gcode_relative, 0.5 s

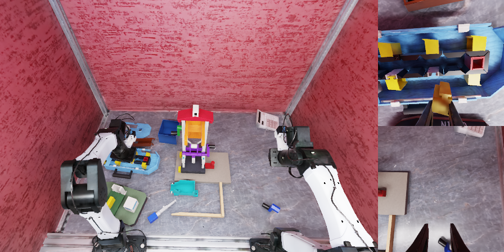R 288 -304 227, 53 0 -85, 0 -100 0, 27. L 343 327 90, 16 -5 -99, -17 -99 3, 21. Camera -122 37 898, 65 1 -76, 2 -100 1

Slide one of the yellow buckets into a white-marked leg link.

T1 G91 G1 X0.0 Y0.0 Z0.0 A0.0 B0.0 C0.0 S27.4
T2 G91 G1 X-0.4 Y0.5 Z-0.5 A-0.3 B0.2 C0.0 S0.0
